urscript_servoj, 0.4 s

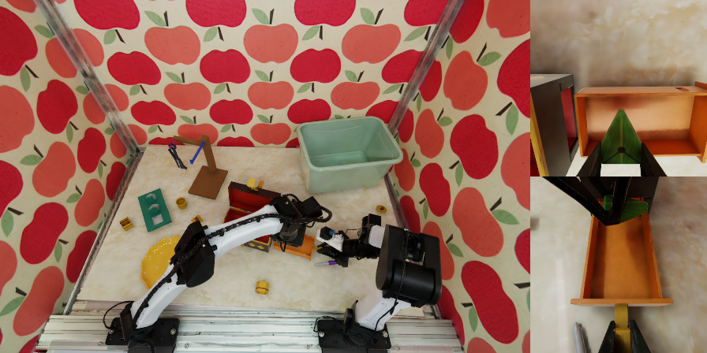R joints -17 97 37 -33 -52 -92, 248 -241 31, 20 75 -63, 96 -27 -2, 14. L joints -60 140 128 -70 -7 -44, 271 -126 65, 17 -6 -98, -27 -96 1, 33. Camera -87 -64 885, 61 2 -79, 1 -100 -1
servoj([-0.2939, 1.6927, 0.6490, -0.5814, -0.8997, -1.6116]) # right
rq_move(217) # right
servoj([-1.0486, 2.4451, 2.2310, -1.2134, -0.1265, -0.7654]) # left
rq_move(165) # left

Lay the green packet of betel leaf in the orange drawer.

rq_move(255) # right
servoj([-1.0475, 2.4586, 2.2424, -1.2225, -0.1193, -0.7571]) # left
rq_move(255) # left
